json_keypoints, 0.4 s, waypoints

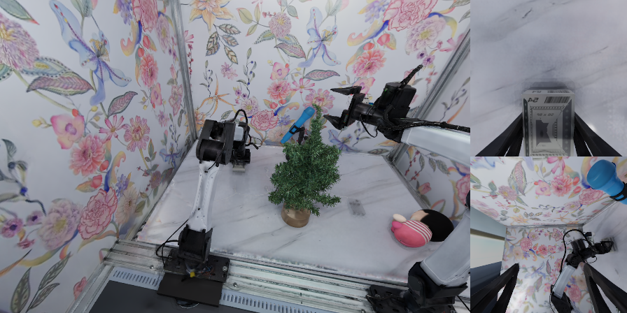R 463 -82 392, 64 77 -2, -3 0 -100, 93. L 521 255 27, 37 3 -93, 8 -100 0, 63. Camera -261 136 653, 79 14 -59, 18 -98 0
{"right": {"points": [386.4, -174.1, 394.5, 464.9, -81.8, 448.6, 461.5, -82.1, 335.4]}, "left": {"points": [477.1, 251.5, 138.4, 524.7, 213.4, 27.0, 517.8, 296.4, 26.8]}}

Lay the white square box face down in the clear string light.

{"right": {"points": [386.4, -174.1, 394.5, 464.9, -81.8, 448.8, 461.5, -82.1, 335.2]}, "left": {"points": [471.2, 252.6, 129.5, 514.1, 206.8, 15.6, 506.2, 306.8, 16.6]}}
